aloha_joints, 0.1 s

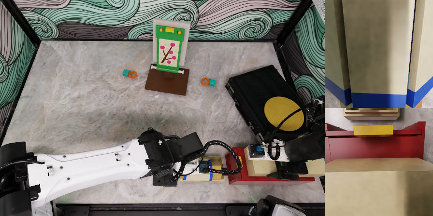R joints -21 67 49 -77 -14 -110, 153 -320 119, 2 25 -97, 100 -1 1, 82. L joints -68 104 73 -50 -1 24, 134 -32 70, 7 -14 -99, -100 3 -8, 24. Camera 11 -5 708, 47 -1 -88, 0 -100 1
[-1.188, 1.815, 1.274, -0.866, -0.024, 0.416, 0.25, -0.359, 1.167, 0.857, -1.344, -0.246, -1.924, 0.87]

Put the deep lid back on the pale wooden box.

[-1.165, 1.855, 1.269, -0.849, -0.018, 0.439, 0.00, -0.359, 1.167, 0.857, -1.344, -0.246, -1.924, 0.44]
